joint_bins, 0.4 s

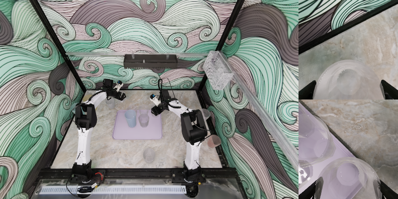R joints 17 113 81 -27 -16 -23, 448 -121 87, 40 40 -82, 70 -71 -1, 82. L joints -6 141 120 -30 15 18, 615 187 79, 58 -33 -74, -50 -86 0, 96. Camera -130 -64 879, 65 0 -76, 0 -100 0

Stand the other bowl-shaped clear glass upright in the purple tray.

128 128 128 128 129 129 188 128 128 129 128 127 127 255
